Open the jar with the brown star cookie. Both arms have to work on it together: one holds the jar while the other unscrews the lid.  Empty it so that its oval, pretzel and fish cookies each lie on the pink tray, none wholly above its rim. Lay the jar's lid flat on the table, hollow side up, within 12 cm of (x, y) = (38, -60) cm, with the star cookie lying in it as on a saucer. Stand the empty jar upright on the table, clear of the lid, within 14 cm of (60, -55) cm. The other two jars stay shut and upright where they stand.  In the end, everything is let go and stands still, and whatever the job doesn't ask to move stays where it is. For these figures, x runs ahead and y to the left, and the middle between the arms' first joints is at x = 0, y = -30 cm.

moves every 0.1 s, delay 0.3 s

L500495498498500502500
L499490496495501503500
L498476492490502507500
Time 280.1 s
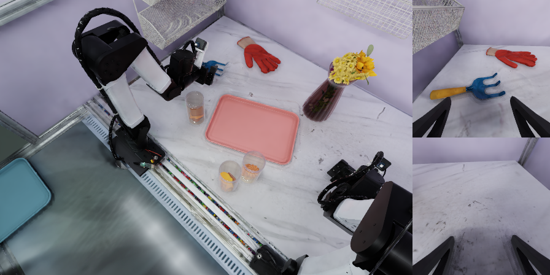C563 R619675306567552553564496423094 L498659416545536582585508449094

L499462490487502509500
L498459484482503514500
L493471476476504519500
L487491463471505523500
L483503453468505525500
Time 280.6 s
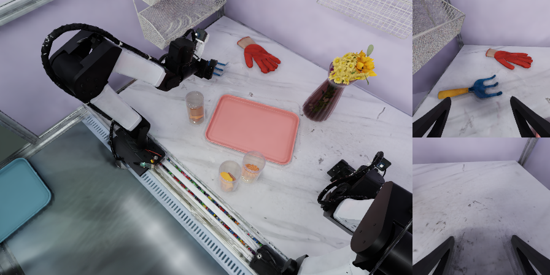C563 R619675306567552553564496423094 L498644415544543579585509448094

L479508445469504525500
L478504442471504523500
L479503455479502517500
L478500456479501517500
L478497455479501517500
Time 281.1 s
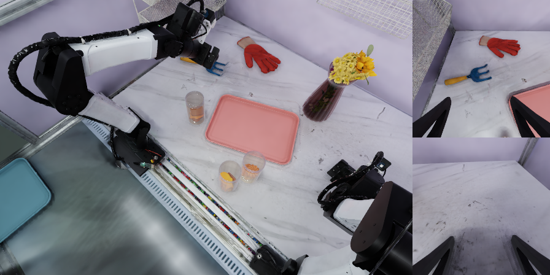C563 R619675306567552553564496423094 L497637403536573558579509439094

L485493464484501513500
L484497461483501514500
L480502456480501516500
L484502464484501513500
L484503463484501513500
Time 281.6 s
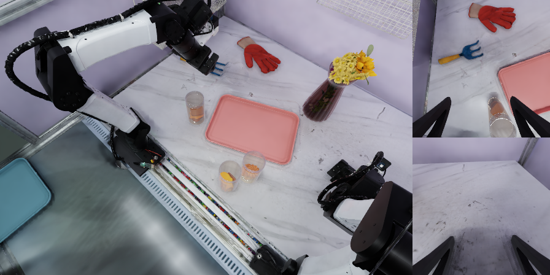C563 R619675306567552553564496423094 L494634389525588539575508435094

L483505463484501513500
L485505465485501512500
L486503468486501511500
L487502472488500510500
L489500475489500509500
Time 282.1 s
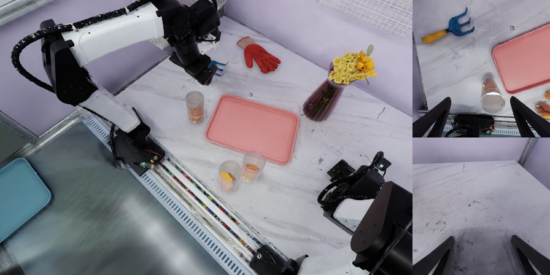C563 R619675306567552553564496423094 L491637376512597519572505431094

L490500479491500507500
L491498482492500506500
L492497485494500505500
L493498486494500505500
L493498487495500505500
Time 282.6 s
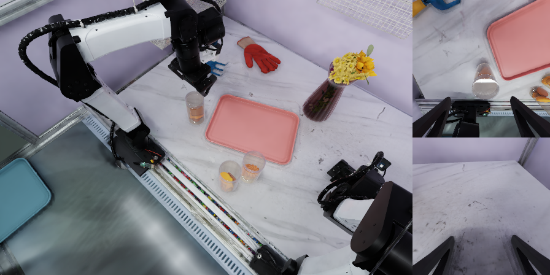C563 R619675306567552553564496423094 L489639368504600507571502429094

L493498487495500505500
L494497488495500505500
L494496491496500504500
L495495493497500503500
L495495495
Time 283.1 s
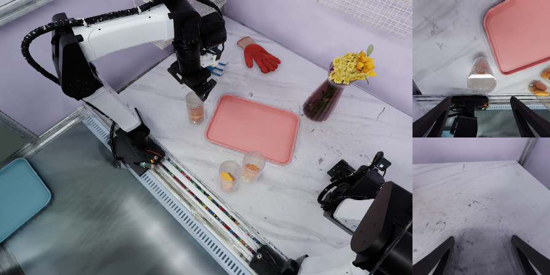C563 R619675306567552553564496423094 L488640364500600501570501429094

L496495496
L496495496
L496495496
L496496497
L497498498
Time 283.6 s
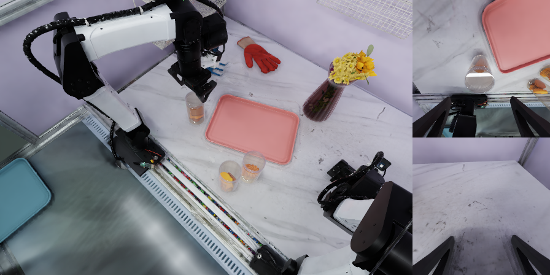C563 R619675306567552553564496423094 L488640364499600500570501429094

L498499499
L499500499
hold
hold
hold
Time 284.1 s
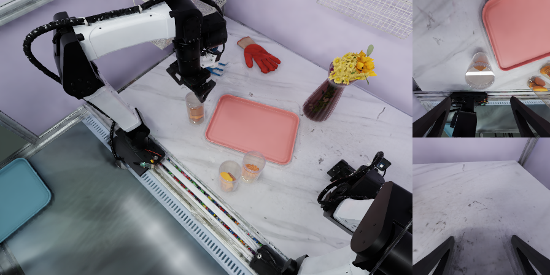C563 R619675306567552553564496423094 L487638363498600499570501429094

hold
L502511503
L504519505
L503524505
L504524505
L505521506
L504519506
L503517506
L502514505
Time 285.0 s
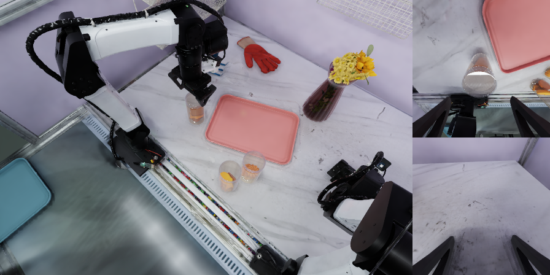C563 R619675306567552553564496423094 L488645363497600498570501429094

L501513505
L501513505
L500513505
L499512505
L498511504
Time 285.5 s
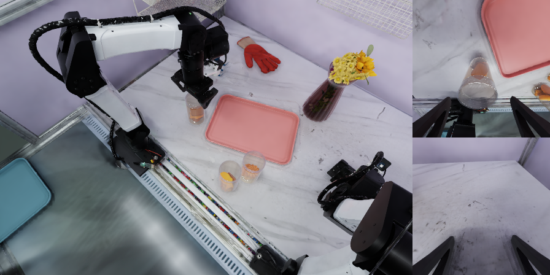C563 R619675306567552553564496423094 L489649364498600499570501429094

L497509503
L498507503
L498506503
L497505503
L497505502500500500460
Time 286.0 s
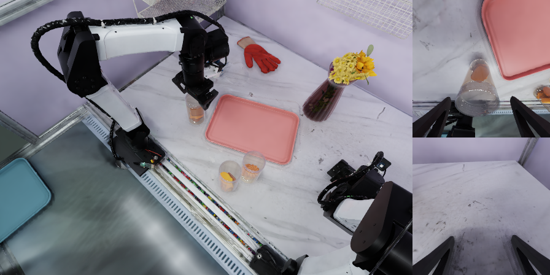C563 R619675306567552553564496423094 L489651364498600499570501429094

L498503501500500500460
L500501500500500500474
L500501500501500500484
L500500500501500500484
L500500500501500500484
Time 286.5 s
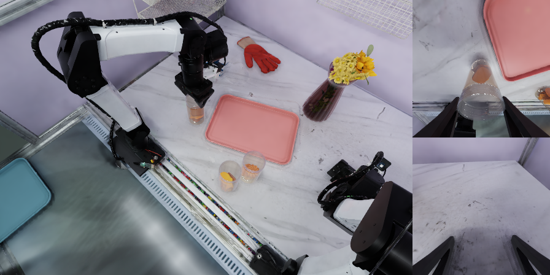C563 R619675306567552553564496423094 L489652365498600499570501429066

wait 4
R495495503501498498500 L500496501
R490489507501496497500 L500491501
R477475515503492493500 L500478501
R467460523504489488500 L500465501
R459449528506486484500 L504449501500500499490
R457448529506486483500 L505443500500501499490
R461458524505488484500 L510451497499502498490
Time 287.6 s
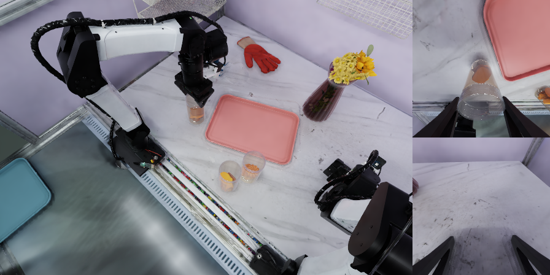C563 R612671310564549558569495428094 L489649365498600499570501429066

R466465521504490486500 L513462494497504498490
R471469518504492487500 L517470492496505497490
R481475512504496489500 L513479492496504498490
R480473513505495489500 L520479492496505495490
R477472515506495489500 L527479492497506492490
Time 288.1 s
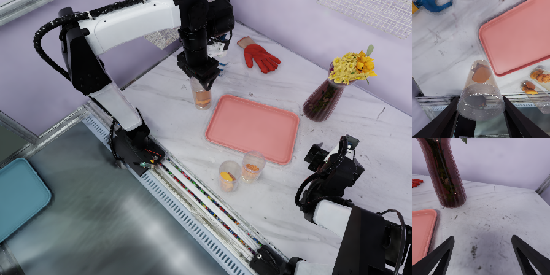C563 R595658321557536574581487443094 L495631367504600502569499427066

R471468519506493488500 L536476493497507489490
R479471515506495490500 L530480493497506491490
R480467516507495489500 L532480494497506490490
R478463519509494489500 L535478494497506489490
R471459524510492488500 L541475494497507487490
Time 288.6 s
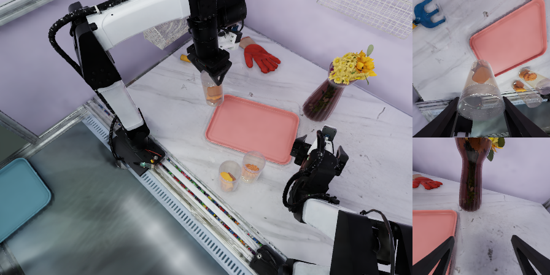C563 R583654326552529581586479453094 L505625367511599500565493424067

R478463520509494490500 L533479494498506489490
R479464520509495490500 L533479494498507488490
R477466520508494490500 L535478494497507488490
R469464524508492489500 L543474494497508486490
R477470519507494491500 L535478494498507488490
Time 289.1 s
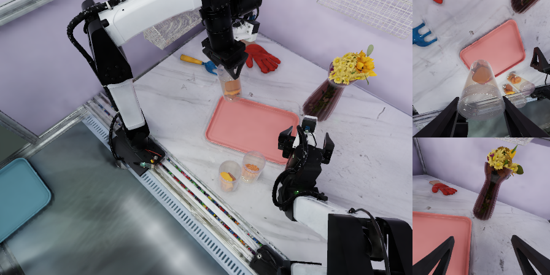C563 R573647332546520587587472460094 L515620367521598499560486421067

R477472519506494491500 L533479493498507488490
R476472520506494490500 L532479493498508488490
R468469524507492489500 L538476493498508487490
R476472520507493491500 L531480493498507489490
R479473517507494492500 L524484493498506491490
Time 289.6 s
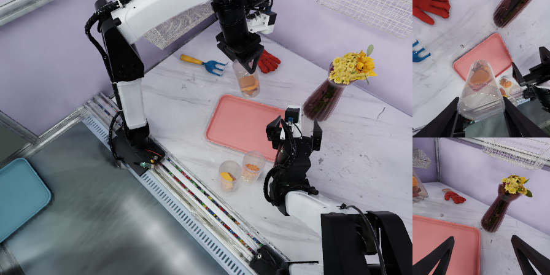C563 R562639339537512592588465469094 L527615367531595496553479418067

R481475515506495493500 L516486493498505493490
R478475516506494493500 L515486495498504493490
R479477515506494494500 L514487494498504493490
R483479512505495495500 L512489494498504494490
R486482510505496496500 L511490494498504495490
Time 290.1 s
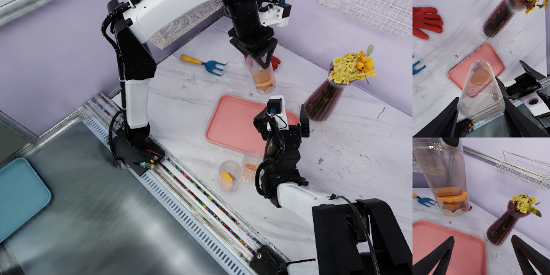C563 R552633345529505595587458475094 L535611367538592495548476416067

R487483510504496496500 L511490494499504495490
R488485509504496497500 L509490494499504495490
R488485509504496497500 L507491494499504496490
R487485509504496497500 L507491494499503496490
R487485509504496497500 L507491495498503496490
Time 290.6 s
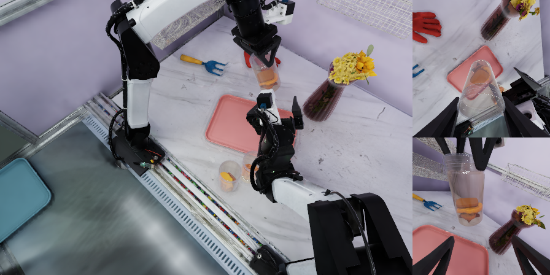C563 R548630348526501596586454477094 L537611367539592494547475415067

R489486508504496498500 L505493495498503496490
R492487506504497499500 L503496497499502498490
R493488504504497499500 L501499498
R494489504504497499500
R494489504504497500500
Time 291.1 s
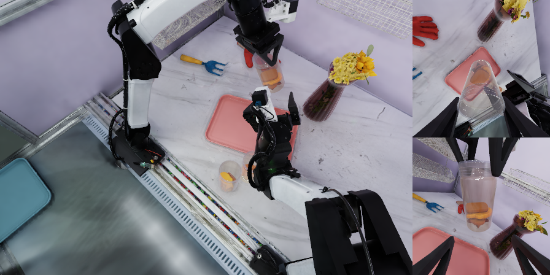C563 R546629349524500597585452479094 L538609366542590492544472415067

R494489504504498500500
R495490503503498500500
R497492502
R499496501
hold
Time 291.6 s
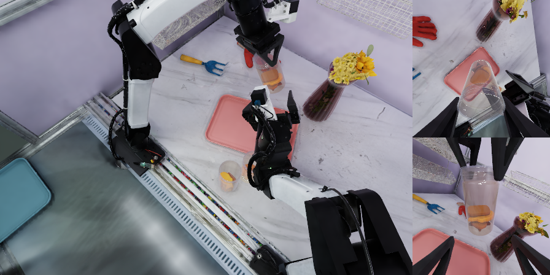C563 R545627350522498597586453479094 L538608366542590492543472414067

hold
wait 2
R502498511
R504497520
R504499523
R505505521
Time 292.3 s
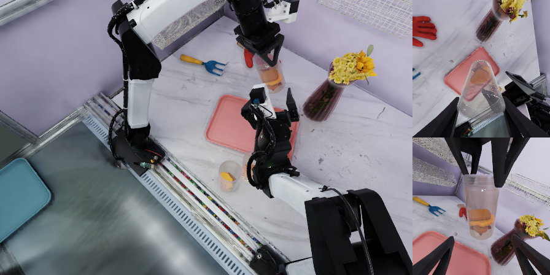C563 R544626351521497598586453480094 L538608366542590492543472414067

R507510517496500499500
R506510515495500499500
R506511513495500500500
R505511510495500500500
R505512509495501500500
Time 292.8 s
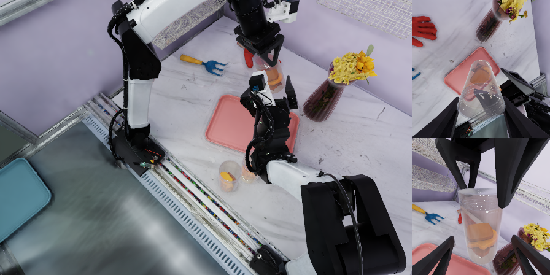C563 R544622359520494598586454479094 L538608366542590492543472414067

R505512509495501500500
R506512510496501500500
R506512508496501500500
R506512506496501500500
R505511504496501500500
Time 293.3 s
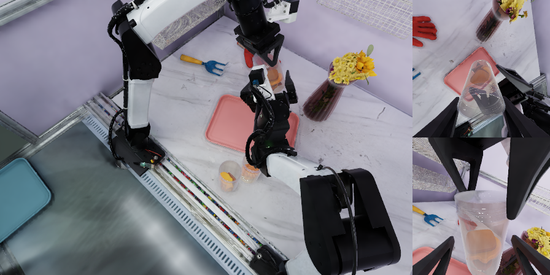C563 R543622363520494598586454480094 L538608366542590492543472414067

R505510503496501500500
R505511503496501500500
R506512502496501500500
R506512502496501500500
R506511502496501500460
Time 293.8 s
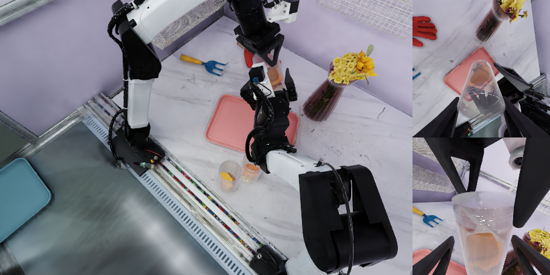C563 R544622364520494598586453480094 L538608366542590492543472414066

R504510501497501500460
R502506501498500500475
R501505500498500500486
R501505500498500500486
R501505500498500500486
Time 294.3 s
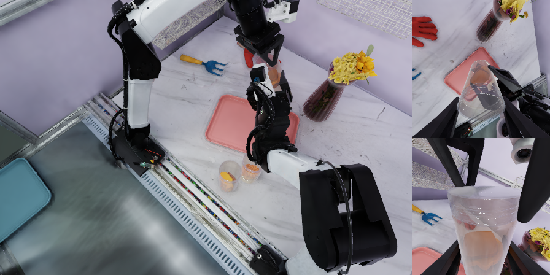C563 R545623364520496598586453480065 L538609366542590492544472414066

R501505500
R501505500
R501505500
R501505500
R501505500
R501505500
R500505500
R500505500
R500505500
R500505500
R500505500
R500505500
R500504500
R500504500 L500499500494490501490
R500504500 L500500500489480502490
R500504500 L500499499481463504490
R500503500 L500498499474449505490
R501503499 L500498499468438506490
R501502499 L501498499465431506490
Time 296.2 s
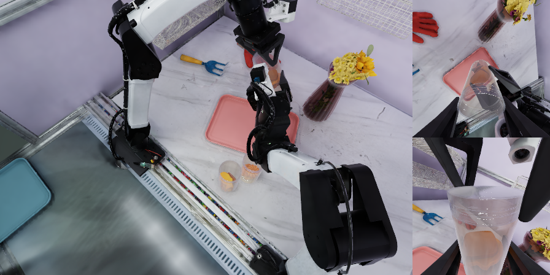C563 R545624365519497598587453482064 L538609366542591492555468422066

R501502499 L501498499463428507490
R501502499 L501498499462427507490
L501498499464431506490
L501497499467435506490
L500496499474450504490
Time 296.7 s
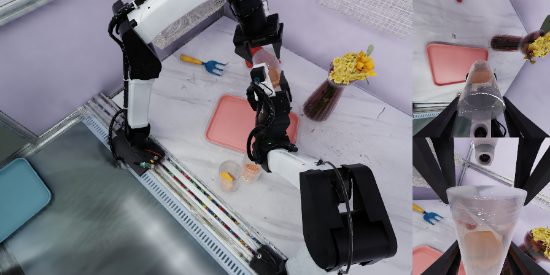C563 R545624365519497598587453482064 L538609366542591492591458497066

R495491500504498500490 L498494497480464503490
R495478500509498501490 L495493499487476503490
R496472500512498502490 L493492500491483503490
R499475499511499502490 L491495501494489504490
R500478499511499502490 L489499501495493505490
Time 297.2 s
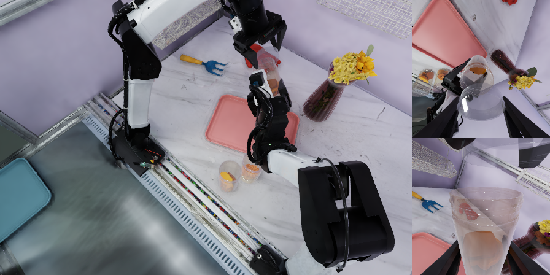C563 R546632364522507597585449485064 L539607366545589491576467556066

R500481499510499502490 L490504501496495506490
R501483499510499502490 L491507501497496507490
R502485499510499502490 L492507502497496507490
R502485499510499502490 L493507503498497506490
R502482500510499502490 L493509503498497506490
